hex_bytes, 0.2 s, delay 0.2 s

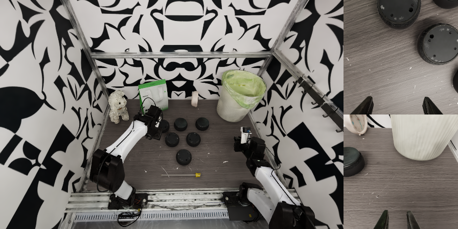R 417 770 440, -1 49 87, 100 -3 3, 22. L -86 747 445, 8 95 29, 96 1 -29, 60. Camera 898, 2 78 63, 100 -2 0

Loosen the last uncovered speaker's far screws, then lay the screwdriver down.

done
